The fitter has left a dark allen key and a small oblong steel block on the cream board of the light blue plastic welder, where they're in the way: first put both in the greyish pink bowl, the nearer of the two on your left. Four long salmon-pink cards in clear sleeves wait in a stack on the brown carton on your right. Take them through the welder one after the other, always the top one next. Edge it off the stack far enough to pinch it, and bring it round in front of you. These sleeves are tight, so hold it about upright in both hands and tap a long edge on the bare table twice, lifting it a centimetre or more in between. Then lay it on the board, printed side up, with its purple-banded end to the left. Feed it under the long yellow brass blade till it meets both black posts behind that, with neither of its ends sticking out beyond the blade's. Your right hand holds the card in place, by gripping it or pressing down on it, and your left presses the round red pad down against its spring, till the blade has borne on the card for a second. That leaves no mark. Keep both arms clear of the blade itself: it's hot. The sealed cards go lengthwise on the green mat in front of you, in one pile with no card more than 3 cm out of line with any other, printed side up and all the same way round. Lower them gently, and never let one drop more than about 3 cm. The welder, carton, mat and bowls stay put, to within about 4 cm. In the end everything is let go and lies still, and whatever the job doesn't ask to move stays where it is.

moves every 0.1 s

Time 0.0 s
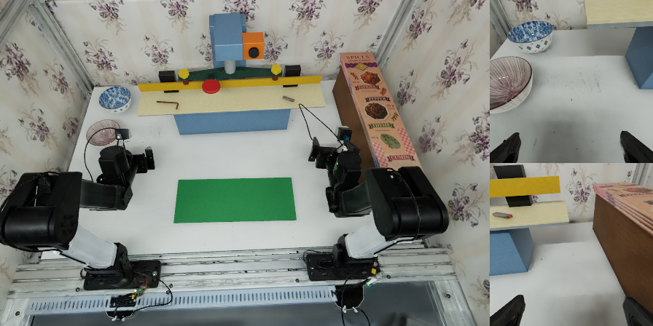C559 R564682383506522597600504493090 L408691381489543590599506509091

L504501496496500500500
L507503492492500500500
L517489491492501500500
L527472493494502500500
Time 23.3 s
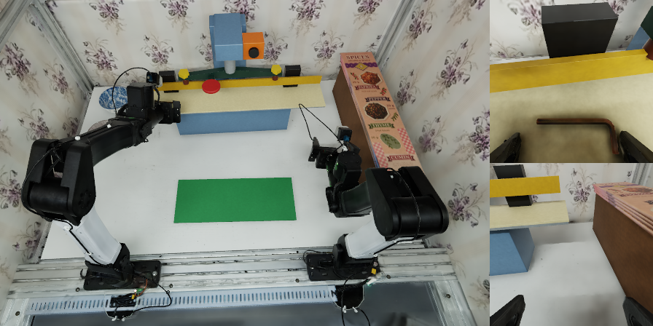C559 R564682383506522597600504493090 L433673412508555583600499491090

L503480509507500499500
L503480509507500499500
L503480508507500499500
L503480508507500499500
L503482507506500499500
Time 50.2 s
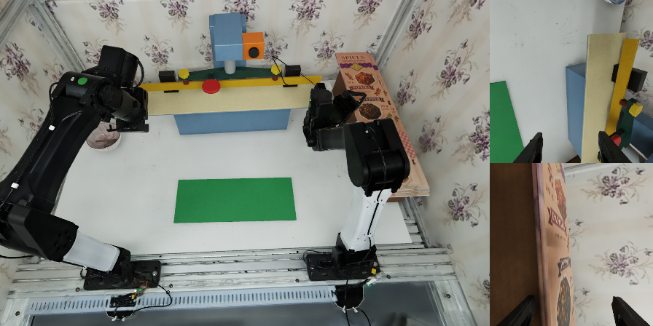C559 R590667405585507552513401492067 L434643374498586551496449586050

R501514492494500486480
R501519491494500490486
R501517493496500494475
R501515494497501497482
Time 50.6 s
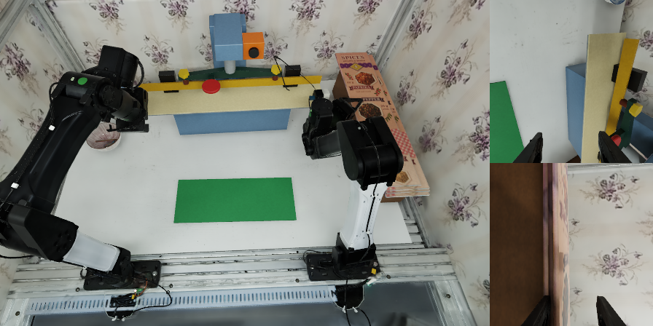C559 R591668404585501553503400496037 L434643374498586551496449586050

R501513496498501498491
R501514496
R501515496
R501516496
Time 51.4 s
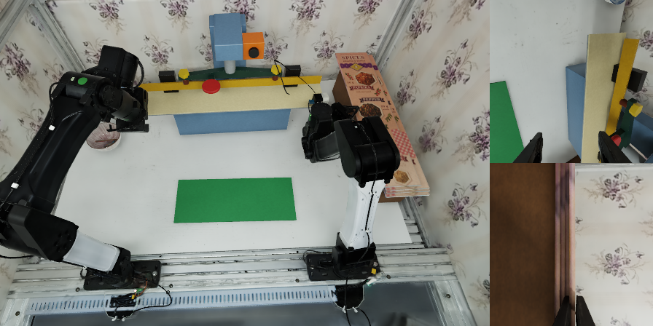C559 R591671403585500552501400499004 L434643374498586551496449586050

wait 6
R499499498499500501497
R499496497498500501497
R498488494497501500497
R497479491495501500497
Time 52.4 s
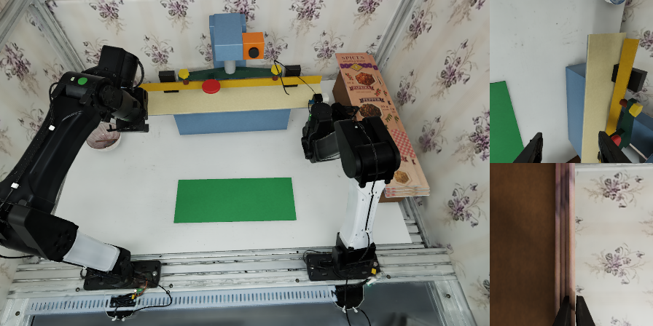C559 R591671403585501552502400499004 L434643374498586551496449586050

R496465487494501500497
R496453485494501500497
R495443482495500500497
R493441480495499501497
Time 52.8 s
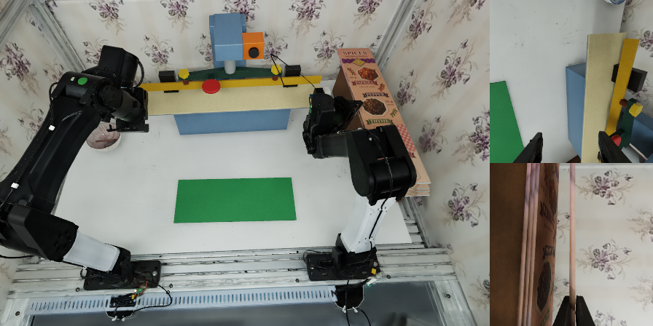C559 R589659398585504552503400502004 L434643374498586551496449586050

R485444470494494502497
R479446461493490504497
R471455446493484507497
R466469436491480508497
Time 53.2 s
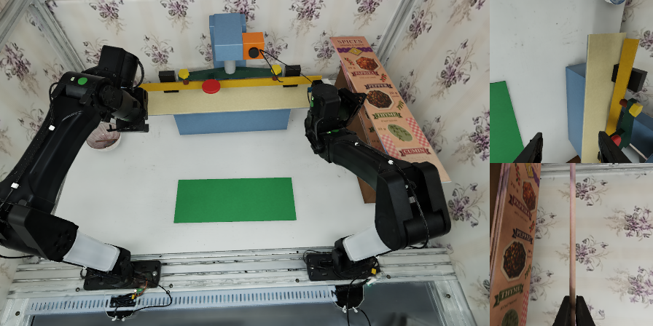C559 R581641386578508562509400502004 L434643374498586551496449586050

R464488429489477508497
R464500427487475508497
R468509428487476508497
R471512430488477508497
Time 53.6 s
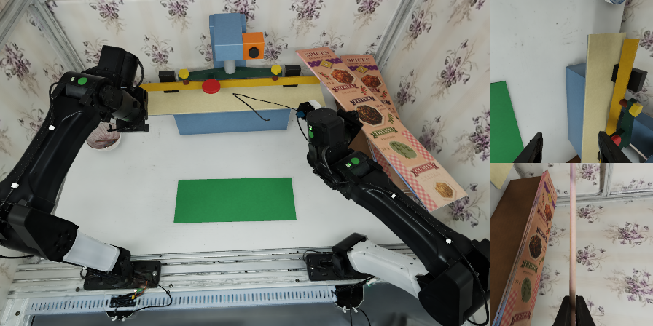C559 R567635364556518581518402509004 L434643374498586551496449586050

R468516435487476509497
R465516439486475510497
R454512446483471514497
R445509452481469517497
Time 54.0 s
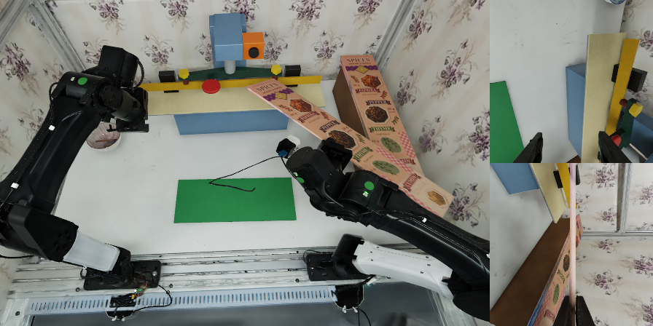C559 R551639349528531591523406525004 L434643374498586551496449586050

R437511463477465518497
R430514472474463516497
R429515485473462515497
R424511493473460515497
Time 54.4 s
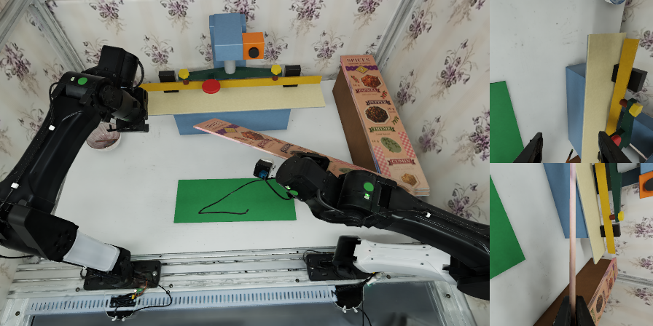C559 R528646340486557581522422559004 L434643374498586551496449586050

R426509504473462517497
R426507509473463517497
R429512517473466517497
R432516523472468517497
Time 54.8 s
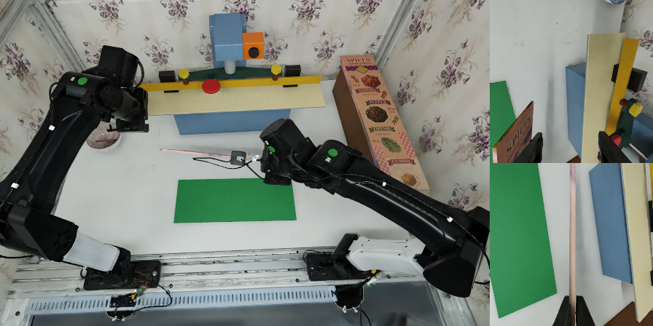C559 R510658347464578551512449585004 L434643374498586551496449586050

R444518531474474515497 L503508497495500499500
R453520537475479513497 L505516495490500499500
R464520539478484510497 L510530494482500499500
R472521540480488508497 L515538494477500498500
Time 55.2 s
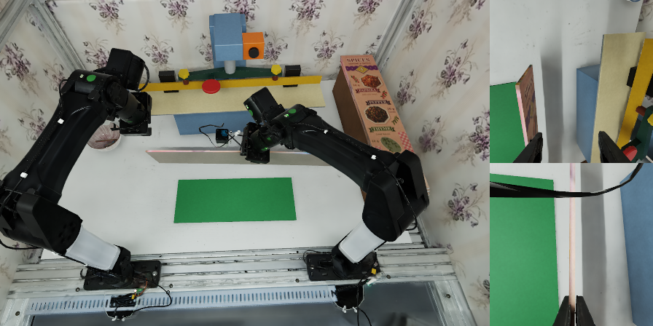C559 R497671363455586523505477597004 L435650373498591541497459591050

R480516534483490506497 L519540497475499497500
R485513528485492505497 L521541497475500497500
R489504518489493505497 L517531499482499498500
R492498512493494504497 L513521500487499498500
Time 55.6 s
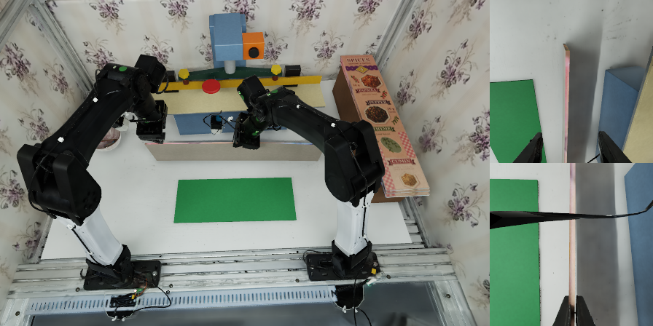C559 R492681375453588510504491599004 L440664375499598518497482598050

R496491502496494504497 L508506498493499499500
R498487497497495504497 L506498498497499498500
R500486493498495504497 L504495496
R500486494498495504497 L504496495
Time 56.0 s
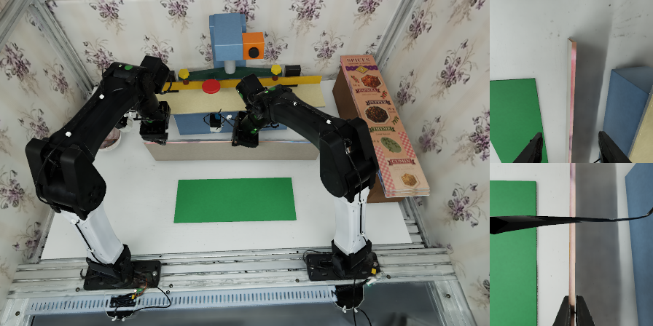C559 R491681376453588508503492600004 L441666375499599515497485599050

R500486495498495504497 L503496496
R500486495499495503497 L503496496
R500488496499496503497 L503496497
R500493496499497502497 L502497498
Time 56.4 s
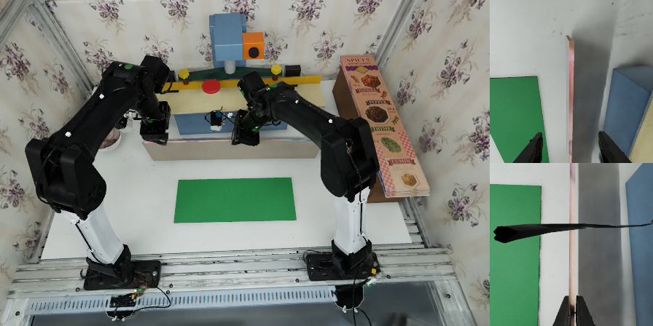C559 R491679376451587505500494600004 L441665374500599514496486599050

R500495496 L501498499
R500496498
R500496500
R500496501
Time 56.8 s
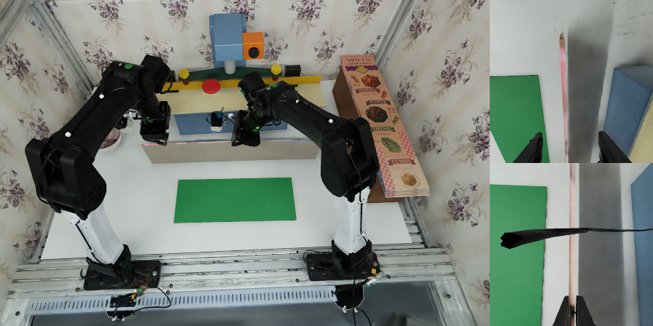C559 R491679375450587503498495600004 L441665374500599514496487599050

R500496502
R500496502
R500497501
R500498501
R500498501
R500498501
R500498500
R500498501
hold
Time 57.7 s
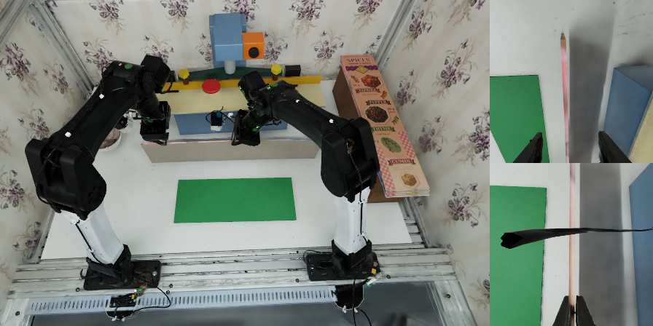C559 R491678375450586504498495600004 L441665374500599514496486599050

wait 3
L501503502
L502507504502500500500
L502517505501500499491
L502527504499500500491
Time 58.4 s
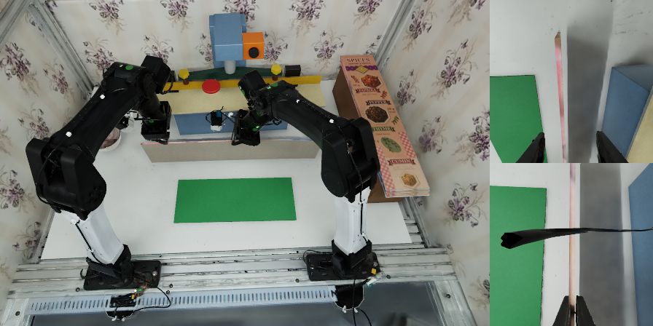C559 R491678375450586504498494600004 L442667375501599515496485599043

L501533501497500500491
L500535501497500500495
L500532499496500500493
L499529497495500501495
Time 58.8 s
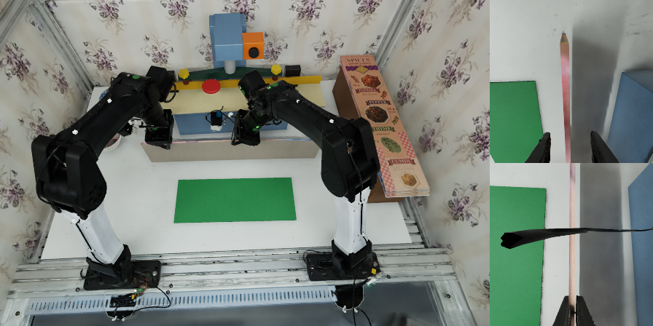C559 R491678375450586504498494600004 L442674375501599513496487599035

L499520498496500500466
L499515498496500500468
L499512497497500500488
L499511497497500501500
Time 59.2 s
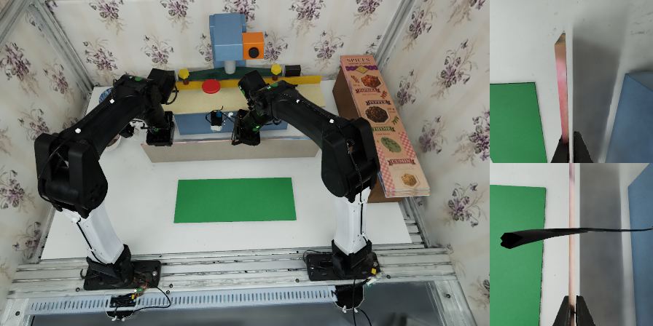C559 R491678375450587505498494600004 L442676375501599512496488599004

L499511497497500501500
L498511497497500501500
R499506502501501501497 L499517500498500500497
R497512503 L499523502499500500497
R496517503 L498525501
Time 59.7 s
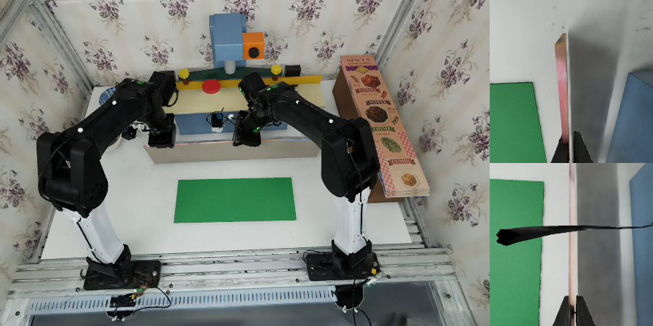C559 R492680375452588505498493600004 L443680375503599512496489599004

R494518503501500503497 L498524501
R493518502501500504497 L496523499499500503497
R493519502500500504497 L495524498498500504498
R496520497497500502497 L495525492495500504498
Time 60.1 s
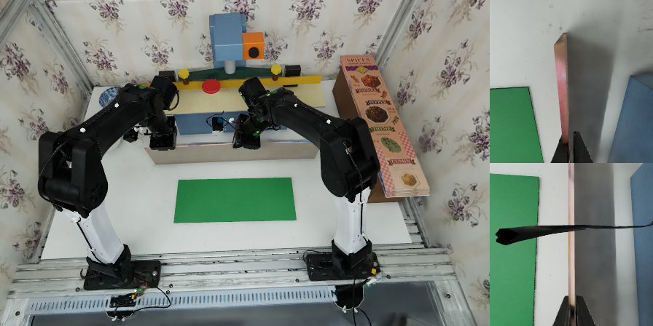C559 R492684376451587507498491600004 L443682376502599513496487599004

R499519493495500500497 L495526487492500503498
R502505489493500499497 L494512483490500504498
R504492485491500498497 L492498479488499504498
R502475488493500499497 L494482484490500504498
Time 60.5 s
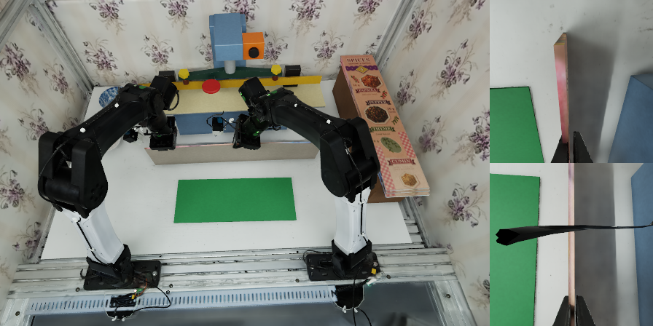C559 R492683375452587506498492600004 L443682375503599511496489599004

R500460492495500500497 L494467488493500503498
R496467499499500503497 L494473496498500504498
R493481503501500504497 L495487501501500503498
R493501502501500504497 L495507500501499503498
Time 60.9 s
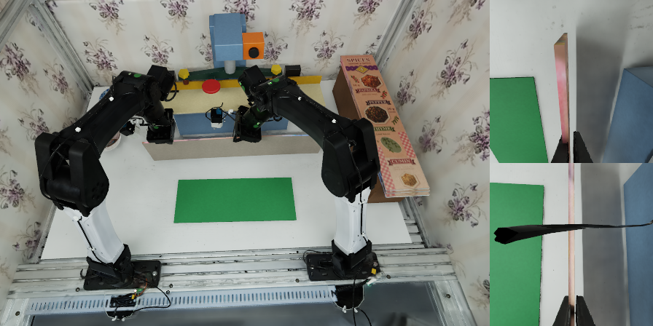C559 R492675376453588506499492600004 L443674376504599511496489599004

R492510502501500505497 L495517501501499503498
R492517501500500505497 L495523500500499503498
R491518501500500505497 L494523499500499504498
R491516502500500505497 L494520500500499504498
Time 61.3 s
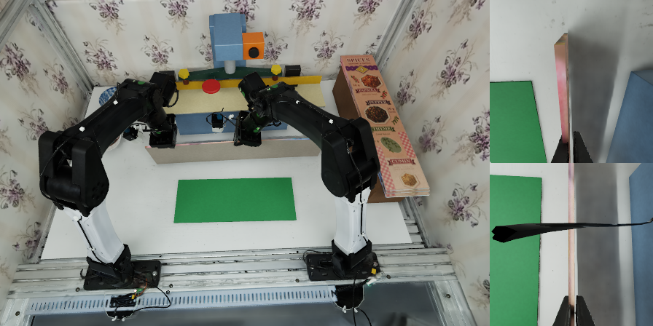C559 R493680376454588506499492600004 L444680376505599511496489599004

R492516502500500505497 L493520500500499504498
R492516501500500505497 L492520499500499504498
R493520500499500505497 L493524497499499504498
R496520495496500503497 L494525492496500504498
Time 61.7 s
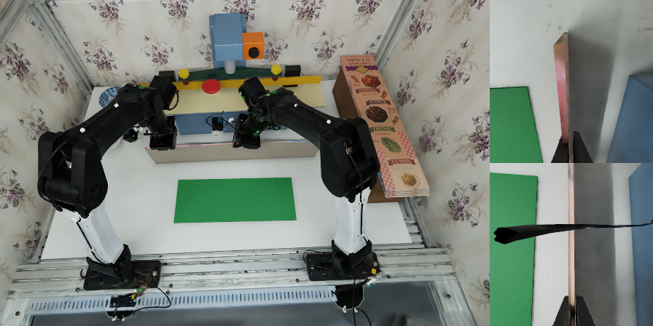C559 R492684377451587508498490599004 L443682376503599514496486599003

R499520491494500501497 L495526488493500504498
R501505488492500500497 L494512485491500504498
R503493486491500499497 L493499482489500504498
R502482487492500499497 L493488485490500504498
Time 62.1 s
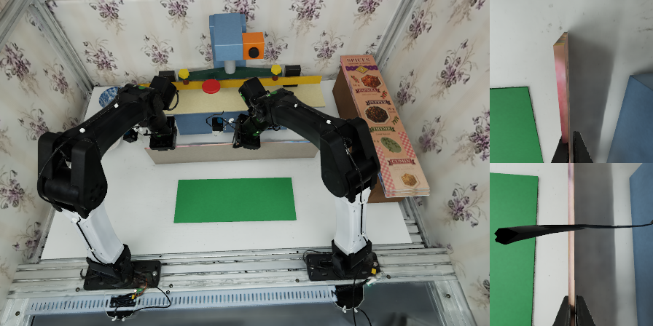C559 R492683376452587507498491600004 L443682375503599512496488599003

R500471490494500500497 L494479487492500504498
R497472495497500502497 L493478493496500504498
R495476499499500503497 L493482496498499504498
R495485498499500503497 L493491496498499504537
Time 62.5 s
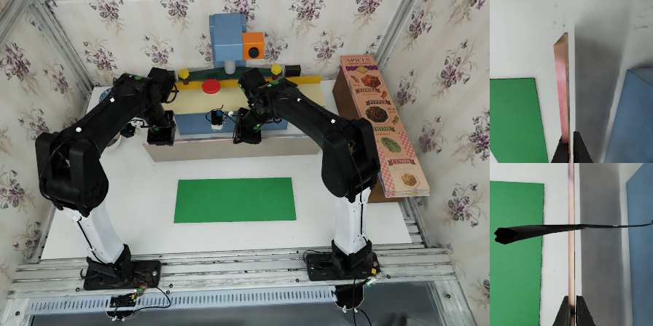C559 R492676376453588506499493600004 L443675375504599510496490599009

R496490498499500503497 L494496496498500504537
R496494497499500503497 L494498496498500504525
R497497496498499502497 L495497498500500503500
R497499496498498502497 L496496499
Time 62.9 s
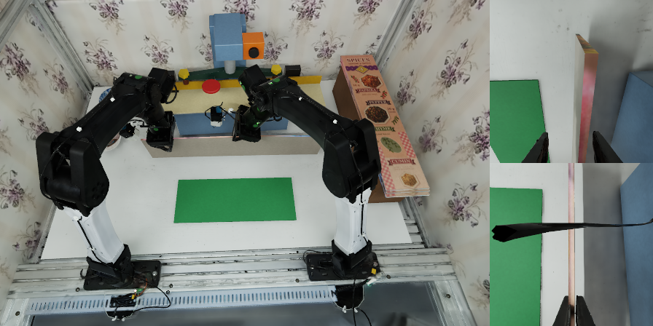C559 R492674376451587507501492600004 L443676374502600509496492600039

R497500496498498501497 L496496500
R498501496 L497496500
R500502497 L498496500
R500503497 L499496501
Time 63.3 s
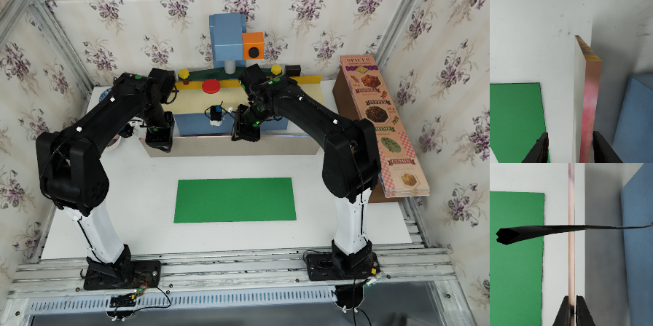C559 R491673375450586506500493600004 L441676374500600508496492600039

R500503498 L500496501
R500503499 L500496501
R500503499 L500497501
R500504500 L501497501
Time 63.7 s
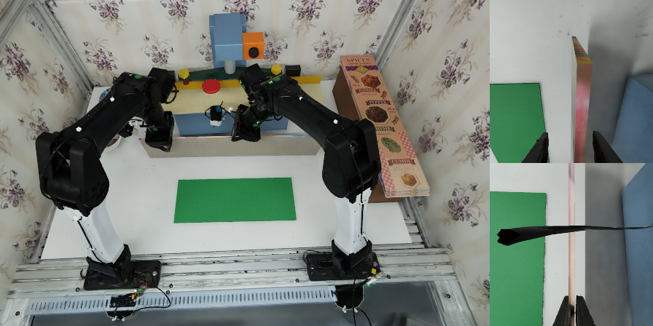C559 R491673375450586505500494600004 L441675374500600508496492600039

R500504500 L501497501
R501504500
R500503500
R500503500
R500503500
R501503500
R501503500 L498483498504499501500
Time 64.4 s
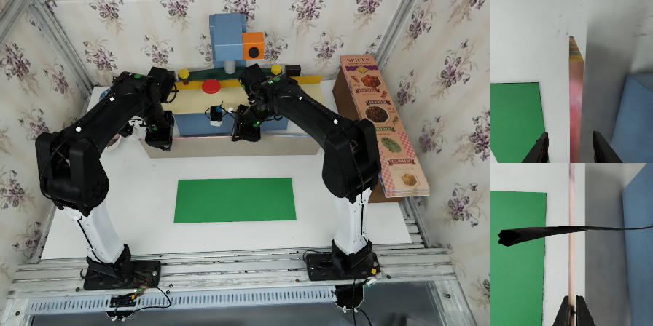C559 R491673375450586505499494600004 L441675374500600509496491600039

R500503500 L496466497509499502500
R499496506508501501497 L501441503518500502500
R497488513516501502497 L506423510526502501500
R499473513528502503497 L519416522533505499500
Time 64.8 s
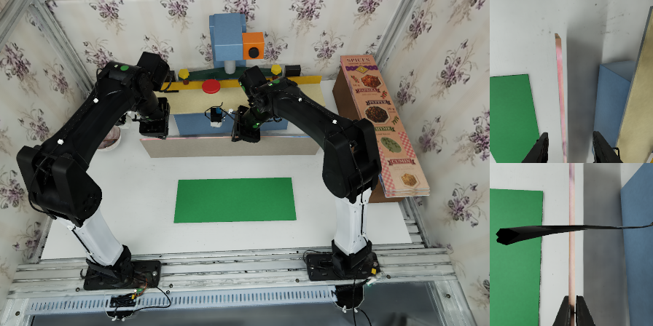C559 R491675376450586507500492600004 L442661376499597523497477597039

R500452511539502503497 L526420530535506499500
R500430504549502505497 L539441543533508498495
R499417503556503507497 L550457555531510498495
R502425501557504507497 L556484563524511498485
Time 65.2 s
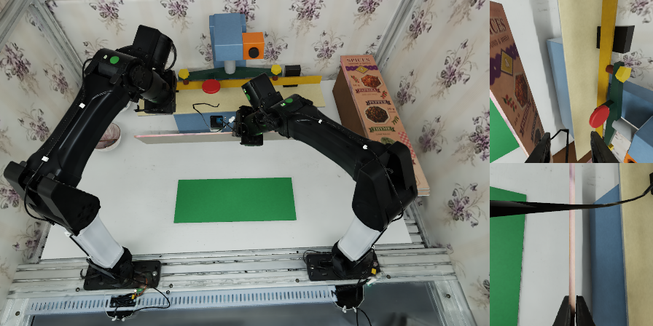C559 R492662373447575540499452588004 L454637385506582557504443582032

R504434500556506507497 L560505569517511499488
R505448500554507508497 L555522565511510500482
R506453499553508509497 L549525558508509500488
R506459499550508510497 L537518542507507500482
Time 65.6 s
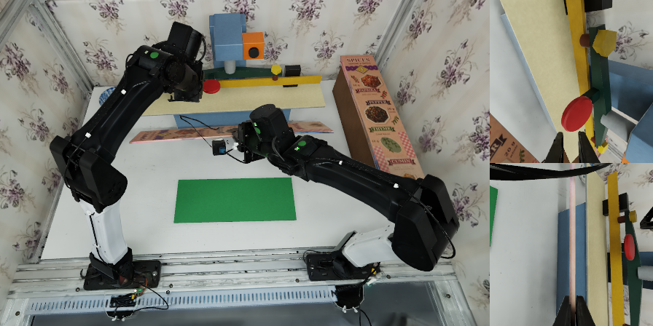C559 R493657367444550566498420560004 L468644402511578562512437577007

R506459498548508511497 L529509532507505499488
R506461500544507512497 L520503521506504499500
R507463499541507513497 L514501515505503499500
R507462502538506514497 L511503512504502499500
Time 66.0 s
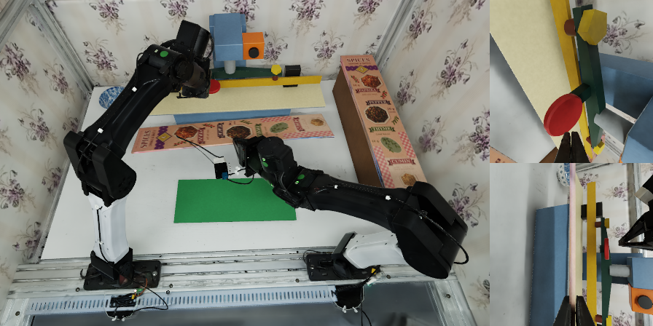C559 R493659365443528577498406534004 L472644406513576564513435575000

R506463503535505514497 L509505511503502500500
R505472509531504512497 L509505511503502500500
R505479513528503510497 L509506511503502500500
R505485524522503508497 L508505509
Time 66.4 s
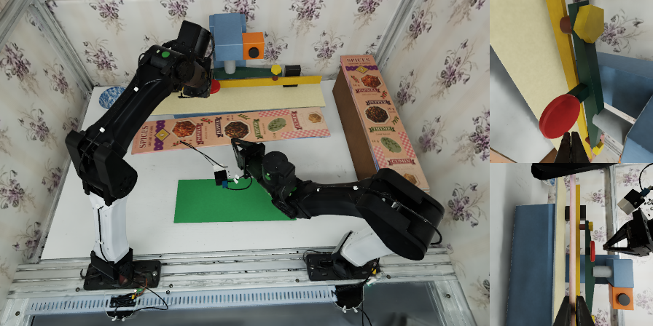C559 R492662369442507581500400509004 L473645408514575565514434574000

R505488532516502506497 L506504506
R505484537511502507497 L503502503
R502477540509501508497
R500474538510501509497 L499502500
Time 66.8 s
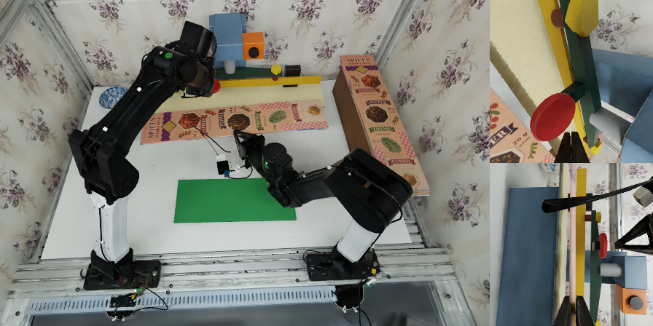C559 R493666381444505583499400505004 L475645409515573566514432572000

R500478535509501509497 L499503499
R501490527508501508497 L499503499
R502496522508502507497 L499503499
R502505516507502506497 L499503499
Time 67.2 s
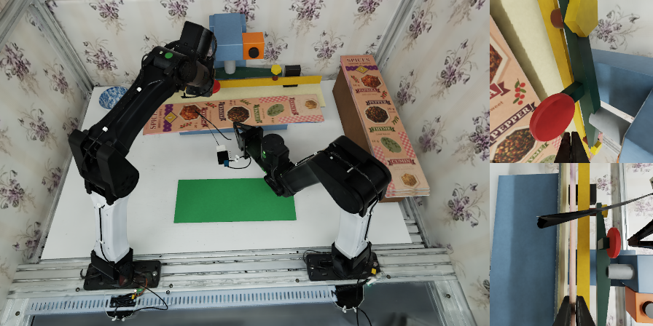C559 R492671390444504583500400505004 L475645409515573566514432572000

R502510512505502505497 L499503499
R502508516504501504497 L499503499
R503508522502501502497 L499503499
R504509526499502501497 L499503499
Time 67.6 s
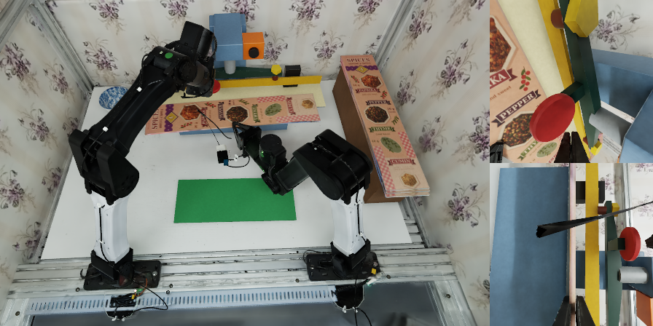C559 R491675396444501583500400502004 L475645409515573566514432572000

R504510526496502500497 L499502499
R504509524496502500497 L499502499
R504508524496502501497 L499502499
R505508521497503501497
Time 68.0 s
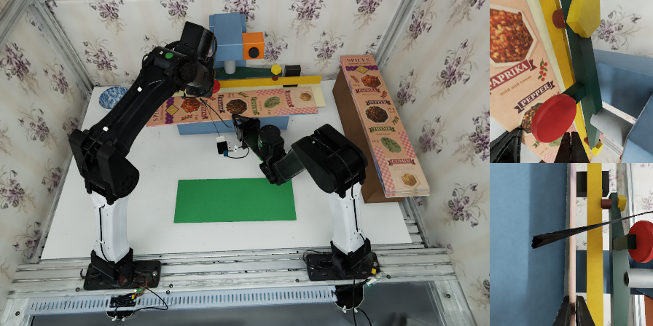C559 R491675403444501583500400501004 L475645409514574566514433572000

R506507519497503501497
R506506515497503501497
R508506514497503501497
R509506511497503501497
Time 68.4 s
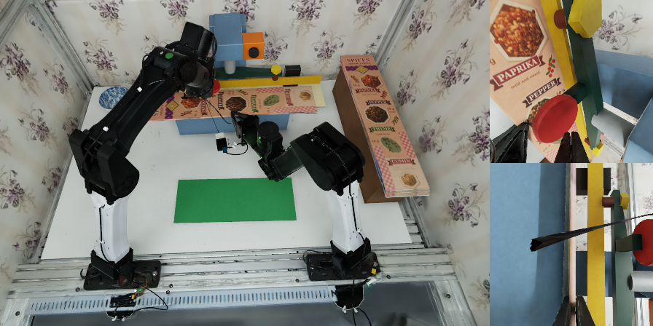C559 R490675406443501582500400501004 L474645409514574566514433573000

R509506511497504501497
R509506511497504501497
R509506511497504501497
R509505511497504501497
R509505511497504501497
R509506511497505501497
R509506511497505501497
R509506511497505501497
R509505511497505501497
R509506511497504501497
R509506511497504501497
R509505511497505501497
R509506511497505501497 L502507504502500498500
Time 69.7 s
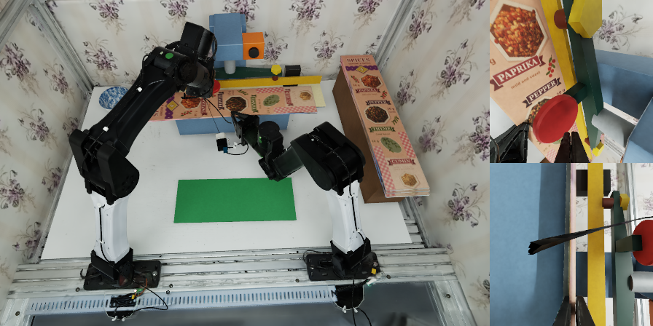C559 R490675406442501582500400501004 L474646409514574565515433573000

R509506511497505501497 L504515507504500497500
R509505511497505501497 L504520506504500497500
R509505511497505501497 L504510504505500497500
R509505511497505502497 L503506504505500497500
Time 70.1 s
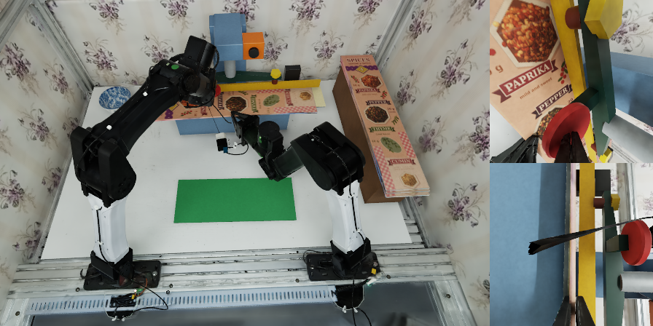C559 R490675406442501582500400501004 L474654409514574565515433573000

R509506511497505501497 L503511504504500497500
R508505511497505501497 L503519505503500498500
R508505511497504501497 L503527505
R508505511497504501497 L502531504500500500500
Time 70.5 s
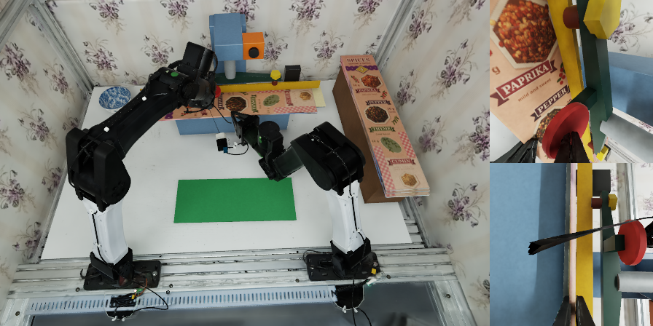C559 R490675406442501582500400501004 L475655409515571569513429570000

R508506511497504501497 L502539502497500501500
R509506511497505501497 L502541501495500502500
R509505511497505501497 L502541499493501502500
R509506511497505501497 L502541498492501502500
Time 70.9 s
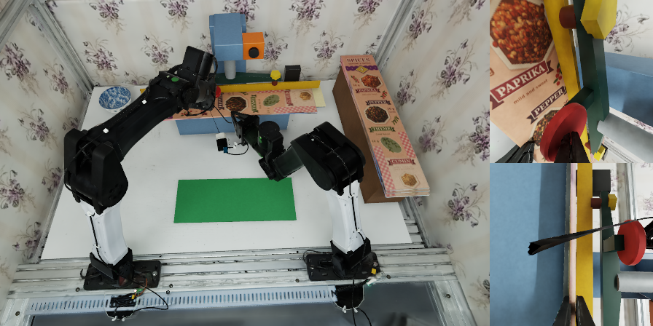C559 R490675406442501582500400501004 L475656410515568572512427567000

R509506511497505501497 L502542497491502503500
R509505511497505501497 L502542496490502503500
R509505511497505501497 L502542496490502503500
R509505511497505501497 L502542496490502503500
R509506511497505501497 L502542496490502503500
R508505511497505501497 L502543496490502503500
R508505511497505501497 L502542496490502503500
R508506511497505501497 L502528496490502503500
R508506510497504501497 L502513495490502503500
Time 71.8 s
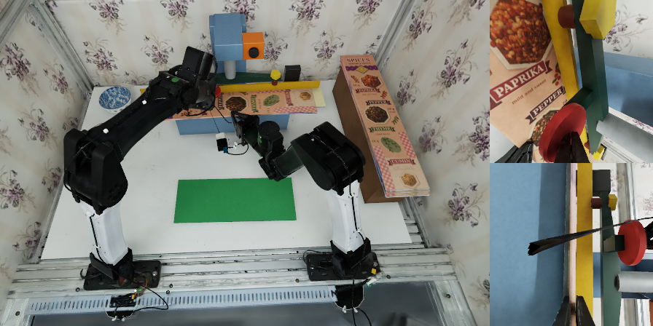C559 R490675406442501582500400501004 L475655410515568572512426567000

R508506511497505501497 L502514495490502503500
R508505511497505501497 L502516495491502502500
R508505511497505501497 L502519495492502502500
R508505511497505501497 L502522495492502502500
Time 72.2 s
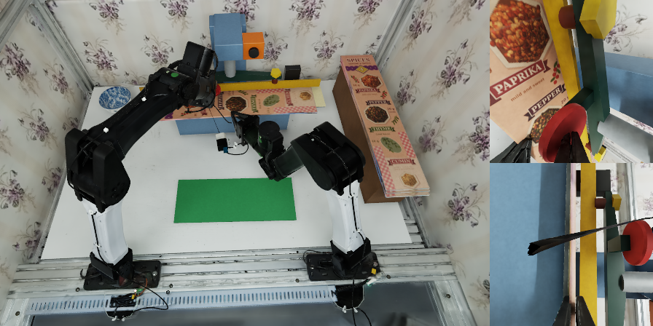C559 R490675406442501582500400501004 L475654410515569571513428568000

R508506510497505501497 L502522495492502502500
R508505511497505501497 L502522495492502502500
R508505511497505501497 L501521496493501502500
R508505511497505501497 L501519496494501501500
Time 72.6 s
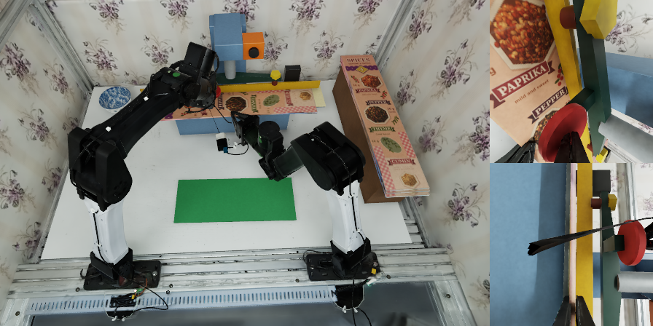C559 R490675406442501582500400501004 L475656410514571569513429569000

R508506510497505501497 L501514496495501501500
R508506511497505501497 L501514496495501501500
R508505511497505501497 L501514496495501501500
R508505511497505501497 L501514496495501501500
